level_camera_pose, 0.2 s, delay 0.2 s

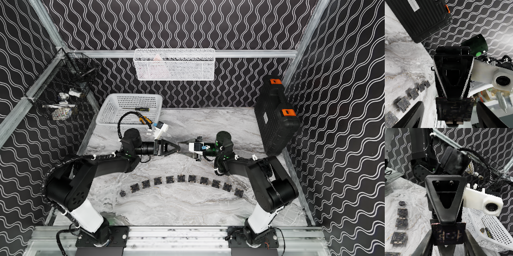R -51 656 422, -100 -1 6, 6 -47 88, 37. L -66 659 422, 100 1 0, 1 -88 -47, 65. Camera 879, 0 78 63, 100 0 0
R487664355400499506506453588037 L483665355600501500501412453065

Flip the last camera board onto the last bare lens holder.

R487664356400499507507453588032 L483664356600500501500413451066
